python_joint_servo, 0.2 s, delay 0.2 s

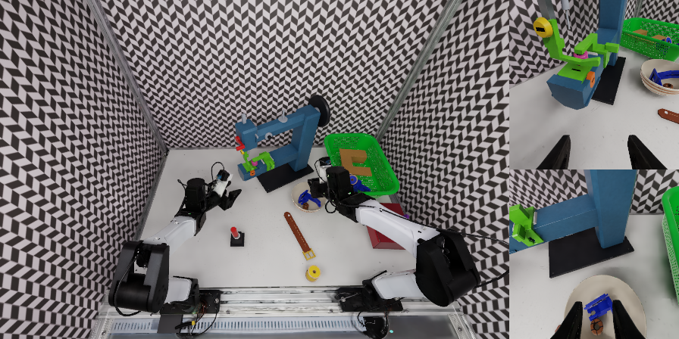R joints 23 80 49 -3 5 12, 388 -157 172, 79 23 -57, 20 -97 -11, 32. L joints -8 78 34 20 32 15, 365 162 171, 69 -64 -34, -68 -73 -1, 52. Camera -120 72 884, 63 1 -78, -1 -100 -2
right.servo_j([0.404, 1.396, 0.848, -0.047, 0.095, 0.209])
right.gripper.move(0.032)
left.servo_j([-0.146, 1.354, 0.594, 0.348, 0.558, 0.254])
left.gripper.move(0.052)

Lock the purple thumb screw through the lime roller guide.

right.servo_j([0.227, 1.317, 0.946, -0.379, -0.001, 0.245])
left.gripper.move(0.053)
